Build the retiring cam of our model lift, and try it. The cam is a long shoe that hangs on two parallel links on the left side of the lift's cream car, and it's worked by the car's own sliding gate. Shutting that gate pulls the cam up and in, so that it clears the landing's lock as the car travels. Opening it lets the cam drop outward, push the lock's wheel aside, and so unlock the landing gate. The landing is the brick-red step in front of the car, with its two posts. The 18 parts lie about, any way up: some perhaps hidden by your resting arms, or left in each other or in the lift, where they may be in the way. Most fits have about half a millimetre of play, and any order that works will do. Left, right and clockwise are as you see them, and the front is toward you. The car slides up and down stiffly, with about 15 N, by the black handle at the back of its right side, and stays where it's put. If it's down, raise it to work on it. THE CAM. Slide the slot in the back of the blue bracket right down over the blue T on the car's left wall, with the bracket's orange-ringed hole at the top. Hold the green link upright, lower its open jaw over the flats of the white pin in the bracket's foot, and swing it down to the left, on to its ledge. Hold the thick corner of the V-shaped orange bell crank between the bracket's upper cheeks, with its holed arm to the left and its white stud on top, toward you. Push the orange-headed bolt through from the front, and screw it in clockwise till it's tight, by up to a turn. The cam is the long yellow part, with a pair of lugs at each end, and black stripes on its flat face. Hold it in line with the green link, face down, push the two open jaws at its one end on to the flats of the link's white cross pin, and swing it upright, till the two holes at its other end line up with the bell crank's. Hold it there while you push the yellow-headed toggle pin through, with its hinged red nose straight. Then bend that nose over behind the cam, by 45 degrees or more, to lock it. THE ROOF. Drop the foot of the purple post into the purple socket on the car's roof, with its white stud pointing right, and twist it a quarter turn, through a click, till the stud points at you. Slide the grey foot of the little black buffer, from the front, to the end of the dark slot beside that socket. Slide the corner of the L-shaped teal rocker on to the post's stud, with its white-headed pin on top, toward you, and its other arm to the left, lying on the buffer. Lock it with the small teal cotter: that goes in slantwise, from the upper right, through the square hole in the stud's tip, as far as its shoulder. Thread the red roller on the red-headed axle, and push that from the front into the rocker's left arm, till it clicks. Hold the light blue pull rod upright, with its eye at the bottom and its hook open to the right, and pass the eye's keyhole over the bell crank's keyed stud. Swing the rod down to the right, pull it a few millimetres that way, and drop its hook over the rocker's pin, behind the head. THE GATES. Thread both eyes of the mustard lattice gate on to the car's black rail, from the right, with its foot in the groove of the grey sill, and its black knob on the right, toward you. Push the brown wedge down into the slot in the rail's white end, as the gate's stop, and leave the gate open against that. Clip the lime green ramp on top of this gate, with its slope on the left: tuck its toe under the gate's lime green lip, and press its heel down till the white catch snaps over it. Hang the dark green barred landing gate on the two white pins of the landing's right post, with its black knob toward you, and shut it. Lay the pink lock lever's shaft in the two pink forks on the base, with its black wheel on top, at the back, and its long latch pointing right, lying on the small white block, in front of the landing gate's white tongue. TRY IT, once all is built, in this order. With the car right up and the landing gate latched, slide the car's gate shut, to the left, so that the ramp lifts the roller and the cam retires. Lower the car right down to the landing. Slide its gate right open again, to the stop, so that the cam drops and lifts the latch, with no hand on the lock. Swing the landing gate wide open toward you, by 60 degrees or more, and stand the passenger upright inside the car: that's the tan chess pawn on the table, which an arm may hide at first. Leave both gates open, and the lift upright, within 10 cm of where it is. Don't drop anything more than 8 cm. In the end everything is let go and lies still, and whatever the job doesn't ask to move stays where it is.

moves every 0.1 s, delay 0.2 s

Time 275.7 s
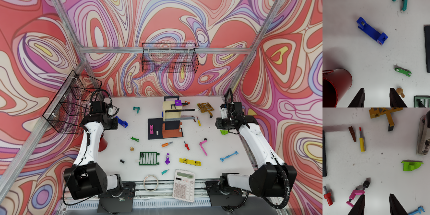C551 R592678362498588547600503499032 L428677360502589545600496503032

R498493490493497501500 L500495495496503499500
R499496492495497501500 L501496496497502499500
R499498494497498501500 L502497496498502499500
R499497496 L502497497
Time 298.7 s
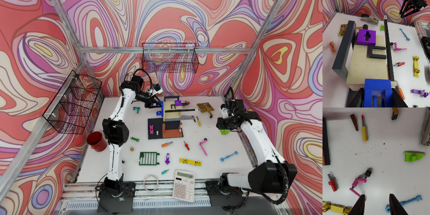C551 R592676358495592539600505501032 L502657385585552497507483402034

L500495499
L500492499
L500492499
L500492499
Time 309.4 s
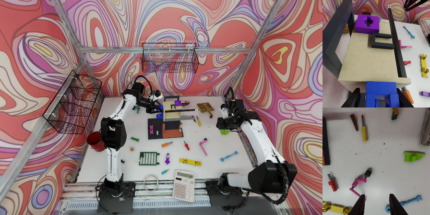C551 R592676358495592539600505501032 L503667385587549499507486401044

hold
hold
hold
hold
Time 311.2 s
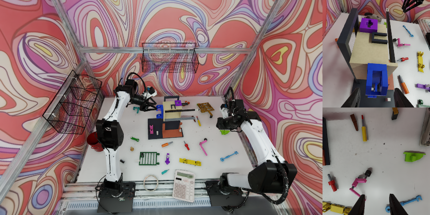C551 R592676358495592539600505501032 L494660384586551501509488401044

L502504504499502498500
L502504504499502498500
L502505504
L501506502
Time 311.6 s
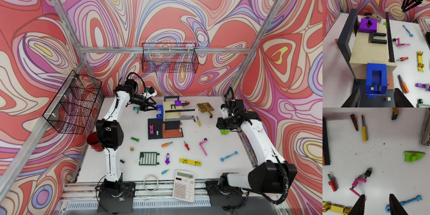C551 R592676358495592539600505501032 L494660385586551501508489401044

L501503501
hold
L500498500
hold
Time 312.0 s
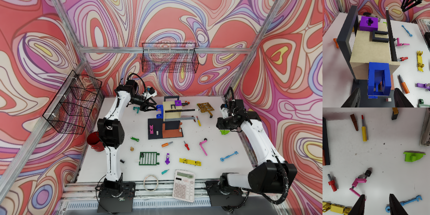C551 R592676358495592539600505501032 L494662385587550499507487401044

hold
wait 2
R489501495499495501509 L494494494
R477502489499491502509 L488489488
R465502483499486503506 L483489486499497501500
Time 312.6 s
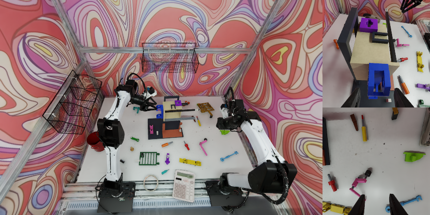C551 R592676358495592539600505501035 L494661385587549499506487401044

R457502477498482504500 L482489485499494502500
R459499476498482505500 L484489483499493503500
R459497477498482505500 L483491485499490505500
R457497477498481505500 L480496488499486507500
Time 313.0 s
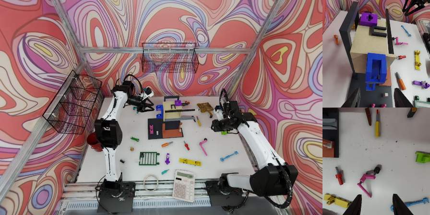C551 R581676354487592536598507516041 L489661382587550501510483402044

R459497478498481505500 L479502491498485508500
R459494481499481505500 L476504494497483509500
R459490484499481505500 L475505496497482509500
R459487487500481505500 L476506496497482509500
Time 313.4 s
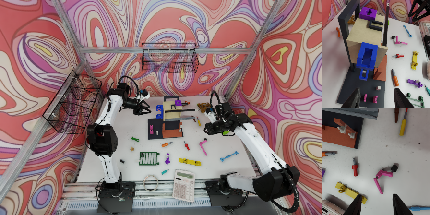C551 R569676349478592532594511533041 L483660377584553508522480405044

R457483493501482505500 L475506495497482510500
R456484497500482504500 L476504496498483510500
R453485497499481503500 L475505495497482510500
R466490497499486503500 L480504497498486508500
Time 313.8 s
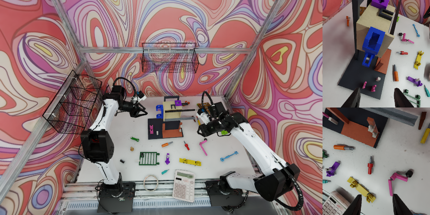C551 R558672347470591529587513547041 L478662375580558517536477410044

R466492496499487503500 L480505497498486508500
R464494497500486502500 L479506496498485509500
R453492498500483502500 L476508494497483509500
R462494499500486502500 L479504495498486508500
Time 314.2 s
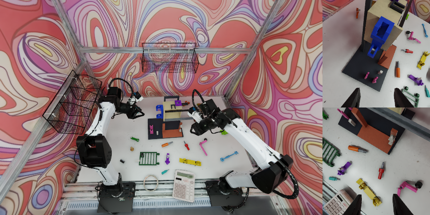C551 R545669347465591524578515560041 L472664374574563524549475416044

R463497498500487502500 L479503496499485508500
R461500497500487501500 L478505496498485509500
R453502496501485501500 L475508493497483509500
R461502497501487502500 L478505496498486508500
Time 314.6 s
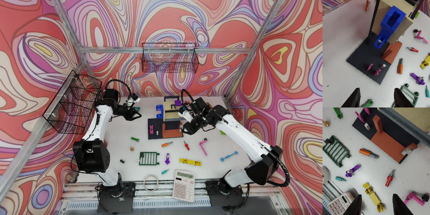C551 R533669347462591518570515570041 L467665371567568530560474424044

R464506497501488502500 L477505495498485509500
R462507497501488502500 L477506495498484509500
R454510496502486501500 L474507493497483509500
R461509496502488501500 L478505495498485508500
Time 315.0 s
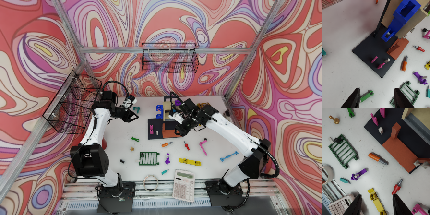C551 R522672346461591514561515578041 L461666370560573534569475432044

R463512496502490501500 L477505496498485509500
R464514497503490502500 L476507494497484509500
R458517497503489502500 L473508492497482510500
R465515498503491501500 L476506494498485508500
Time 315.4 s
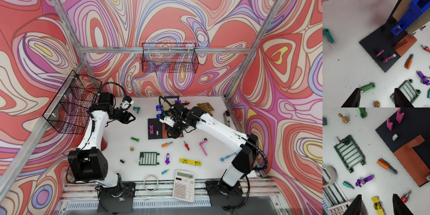C551 R511677344461591509553514584041 L456668368552577537578476442044

R466517499504491501500 L476505494498485509500
R465518501505492502500 L475506494498484509500
R460522501505491503500 L473508491497482509500
R466518501504492502500 L477506492498485508500
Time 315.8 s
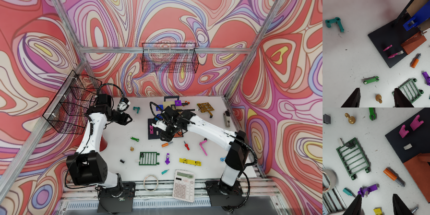C551 R502683342461592507546513588041 L451669366543581540585478452044

R466519503505493503500 L476505493498484509500
R465518506507493504500 L475505493497484509500
R460522507507493505500 L473507491496483509500
R466519506506494504500 L476506492497485508500
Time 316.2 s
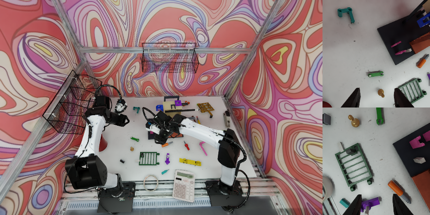C551 R494691342460592506541511591041 L446671364536583542590480462044

R466520509506495505500 L477506491497486508500
R464519513507495507500 L477506490497485509500
R459521516509495508500 L475506489497484509500
R466517512507496506500 L479505490497486508500
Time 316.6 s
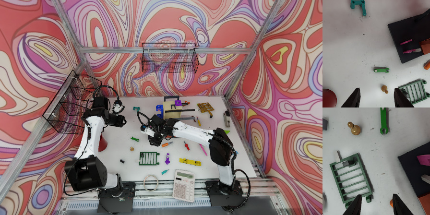C551 R485699344457590509537508593041 L441672363527587542595483474044

R467516513507496507500 L479505491497487508500
R467513515508497508500 L480505492498487508500
R467512517508497508500 L479505491498487508500
R470513515507497507500 L480505491498488507500
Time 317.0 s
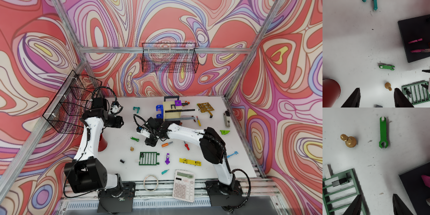C551 R477706347453588512534505594041 L437673361520589541598486483044

R475510510506497506500 L483503493499489507500
R478507508505497505500 L484503493499490506500
R480505507505498505500 L484502493499491506500
R481505507505498505500 L484502493499492506500
